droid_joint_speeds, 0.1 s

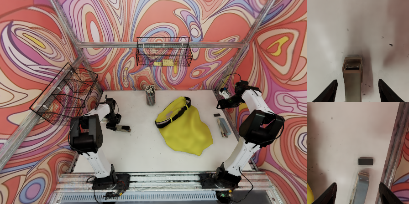R joints -21 118 107 -64 -9 -30, 438 -446 137, 30 6 -95, 17 -99 0, 66. L joints 6 109 73 -54 0 -73, 341 340 38, 1 0 -100, 98 -18 1, 66. Camera -55 64 795, 64 0 -77, -1 -100 0

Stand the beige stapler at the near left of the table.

[0.00, 0.00, 0.00, 0.00, 0.00, 0.00, 0.28, 0.00, 0.00, 0.02, -0.01, 0.00, 0.00, 0.28]
